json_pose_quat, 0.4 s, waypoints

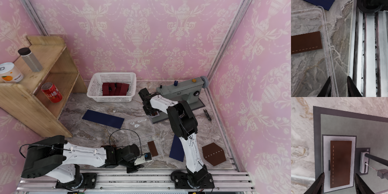R 433 -102 37, 38 -13 -92, 35 -89 27, 52. L 77 -31 39, 6 -59 -80, -99 -10 0, 27. Camera -128 -55 867, 63 0 -77, 0 -100 0
{"right": {"position": [0.433, -0.102, 0.037], "rotation": [0.104, 0.957, 0.204, 0.177], "gripper": 0.052}, "left": {"position": [0.077, -0.031, 0.039], "rotation": [0.209, 0.704, -0.637, 0.234], "gripper": 0.027}}

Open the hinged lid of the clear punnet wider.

{"right": {"position": [0.427, -0.052, 0.107], "rotation": [0.063, 0.925, 0.313, 0.207]}, "left": {"position": [0.077, -0.031, 0.038], "rotation": [0.212, 0.706, -0.634, 0.234], "gripper": 0.025}}
